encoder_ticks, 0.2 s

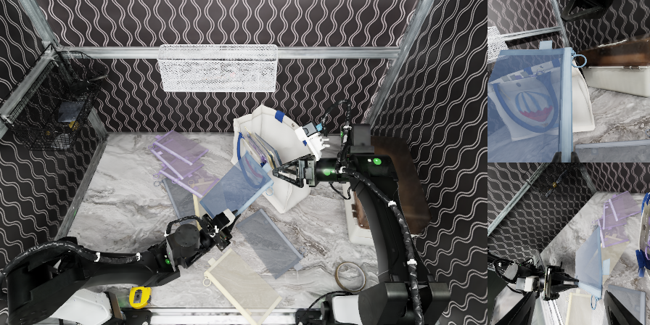R joints 0 78 83 -58 -64 -10, 291 -155 338, 26 90 -35, 67 -43 -61, 69. L joints -60 84 28 48 -15 14, 247 -33 177, 71 -70 -14, -70 -66 -28, 10. Camera -129 -55 885, 63 0 -78, 0 -100 0
2047,2933,2996,1383,1315,1932,69,1365,3003,2369,2595,1880,2207,10

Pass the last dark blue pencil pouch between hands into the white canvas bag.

2048,2936,2999,1384,1318,1933,70,1345,2985,2366,2667,1853,2226,0
